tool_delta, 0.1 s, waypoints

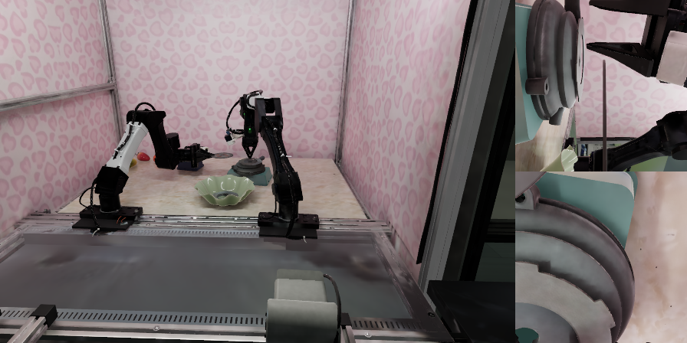R -34 426 1467, -2 100 9, 7 -9 99, 41. L -203 425 1432, 99 -2 -12, -2 -100 3, 2. Camera 536, 0 33 94, 100 0 0

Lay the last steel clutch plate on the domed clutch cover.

R501503472497504554502 L500501501500499500498
